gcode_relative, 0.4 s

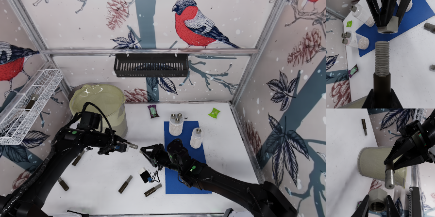R 259 46 229, 45 84 -29, 20 22 95, 26. L 302 145 228, 28 -65 -70, -79 25 -55, 21. Camera -83 -33 894, 67 0 -75, 0 -100 0

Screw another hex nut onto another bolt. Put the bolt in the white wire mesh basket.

T1 G91 G1 X0.4 Y-0.1 Z-1.3 A0.0 B0.3 C-0.1 S0.0
T2 G91 G1 X-0.2 Y-0.4 Z0.5 A0.0 B0.2 C0.1 S0.0
